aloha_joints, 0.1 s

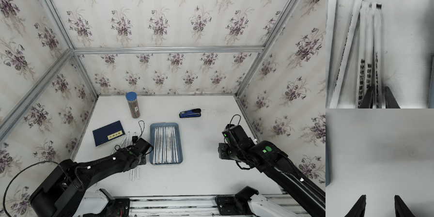R joints 26 56 51 -63 15 29, 203 -245 166, 46 -4 -89, -9 -100 0, 40. L joints -37 81 32 -24 -16 -41, 229 191 17, 40 6 -92, 11 -99 -1, 16. Camera -60 51 789, 65 -1 -76, -2 -100 0
[-0.650, 1.414, 0.558, -0.418, -0.274, -0.710, 0.18, 0.455, 0.981, 0.893, -1.099, 0.254, 0.511, 0.44]

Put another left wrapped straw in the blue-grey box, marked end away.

[-0.652, 1.432, 0.551, -0.390, -0.275, -0.713, 0.18, 0.455, 0.981, 0.893, -1.099, 0.254, 0.511, 0.44]
